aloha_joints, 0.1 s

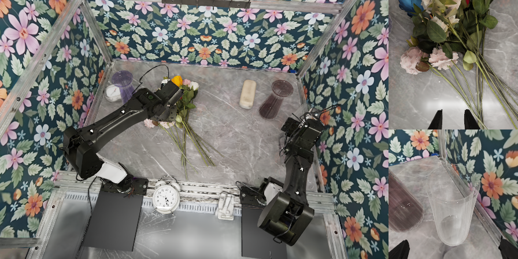R joints -25 50 28 -6 -1 1, 283 -439 176, 80 -37 -47, -42 -91 0, 94. L joints -39 81 75 -64 -15 -37, 269 142 193, 41 1 -91, 1 -100 -1, 24. Camera -183 -6 946, 46 3 -89, 8 -100 1
[-0.674, 1.419, 1.300, -1.112, -0.269, -0.654, 0.26, -0.434, 0.870, 0.481, -0.101, -0.017, 0.017, 1.00]

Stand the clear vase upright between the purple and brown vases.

[-0.674, 1.419, 1.300, -1.112, -0.269, -0.654, 0.25, -0.424, 1.078, 0.500, 0.132, 0.002, 0.029, 1.00]
